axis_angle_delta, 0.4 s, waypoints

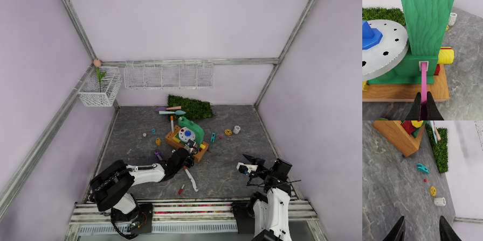R 221 -284 129, 78 45 -43, 57 -25 78, 42. L 280 -4 111, 69 -53 -50, -61 -80 0, 6. Camera -113 59 888, 63 -1 -78, -2 -100 0

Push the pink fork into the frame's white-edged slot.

right position: 0.0 0.0 0.0; gripper: 4.3
left position: 0.4 -0.4 0.1; rotation: -0.20 -0.23 -0.95 0.2; gripper: 0.0
